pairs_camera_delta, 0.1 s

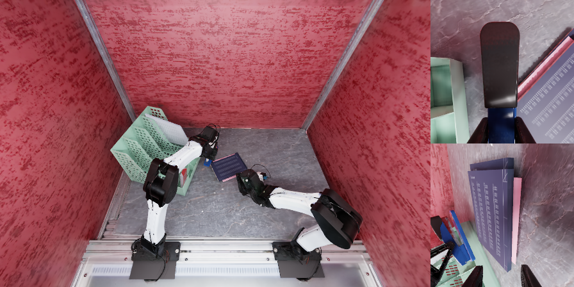R 124 183 912, -31 -15 94, 24 94 23, 36. L -30 60 982, 15 23 96, 93 31 -22, 24. Camera 894, 1 -64 -77

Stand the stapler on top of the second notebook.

R: rotation rx=+0.0 ry=+0.0 rz=+0.1 grip=+1 | L: position x=+50 y=+12 z=-27 rotation rx=-1.7 ry=+13.5 rz=+16.9 grip=-24
